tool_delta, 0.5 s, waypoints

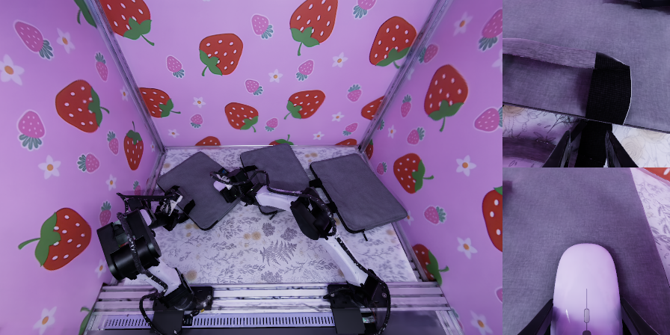R -126 834 561, -58 63 52, 66 0 75, 58. L -321 836 432, 39 72 58, 84 -2 -55, 33. Camera 879, -1 77 64, 100 1 0

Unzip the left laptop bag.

R487498505501497500494 L490498516500500500501
